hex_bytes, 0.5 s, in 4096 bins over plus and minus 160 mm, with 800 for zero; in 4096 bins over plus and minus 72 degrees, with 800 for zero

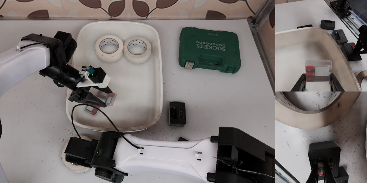R -34 688 125, 3 99 15, 32 -15 94, 8. L -76 601 296, 79 55 -26, -31 0 -95, 41. Camera 729, 3 88 47, 100 -4 0

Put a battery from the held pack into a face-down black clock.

7F480C7E48007FC804BEE800800800800800800BA8
